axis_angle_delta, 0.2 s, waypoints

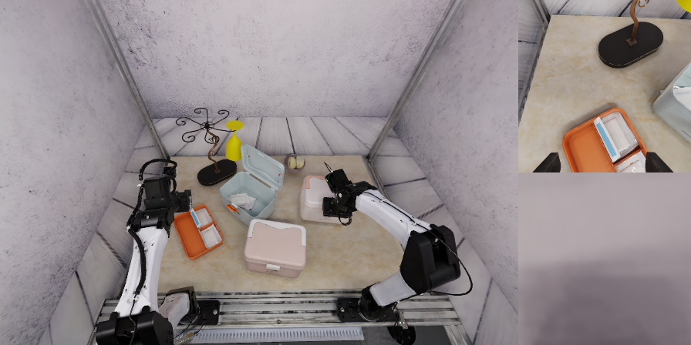R 324 -227 127, 29 -3 -96, -12 -99 -1, 43. L 329 349 245, 75 5 -65, 7 -100 0, 60. Camera -121 75 900, 65 -2 -76, -2 -100 1

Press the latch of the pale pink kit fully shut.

right position: 1.2 0.0 0.2; rotation: -0.15 -0.98 -0.13 10.6; gripper: 4.0
left position: 0.0 0.0 0.0; rotation: 0.54 0.31 0.78 0.1
